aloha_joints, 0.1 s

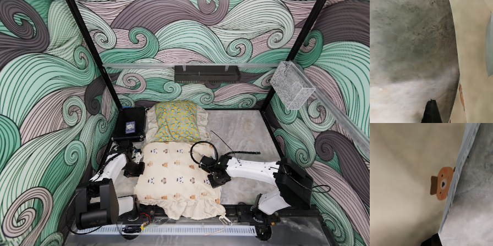R joints 57 88 48 -52 9 38, 148 -124 37, 13 -10 -99, 32 -94 14, 0. L joints 9 71 37 -54 12 8, 184 298 47, 8 -20 -98, 0 -98 20, 0. Camera -153 45 866, 66 1 -75, 1 -100 -1
[0.149, 1.233, 0.651, -0.946, 0.205, 0.142, 0.00, 0.996, 1.531, 0.842, -0.907, 0.151, 0.659, 0.00]

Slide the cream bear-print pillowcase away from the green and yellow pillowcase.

[-0.071, 1.186, 0.593, -0.872, 0.249, -0.158, 0.00, 0.906, 1.431, 0.766, -0.795, 0.071, 0.527, 0.00]
